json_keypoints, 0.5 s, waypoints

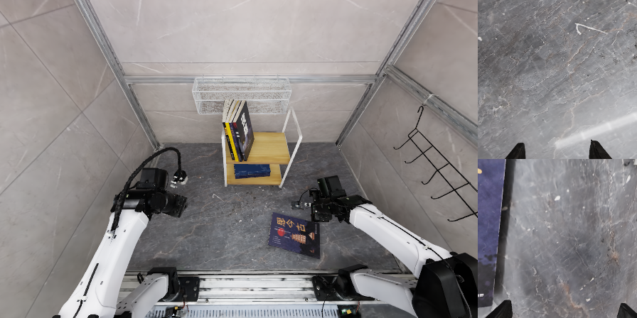R 283 -256 95, 44 2 -90, 90 -2 44, 75. L 245 286 192, 40 -13 -91, -33 -94 -1, 49. Camera -50 65 801, 65 0 -76, 0 -100 0
{"right": {"points": [230.7, -258.7, 202.3, 240.8, -255.2, 73.7, 326.0, -256.7, 115.4]}, "left": {"points": [197.6, 301.7, 300.5, 233.9, 253.0, 191.4, 256.9, 318.1, 191.9]}}

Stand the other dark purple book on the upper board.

{"right": {"points": [188.0, -299.2, 182.9, 158.4, -294.9, 56.3, 256.7, -305.9, 72.6]}, "left": {"points": [197.6, 301.8, 300.4, 234.1, 253.5, 191.4, 256.7, 317.4, 191.8]}}
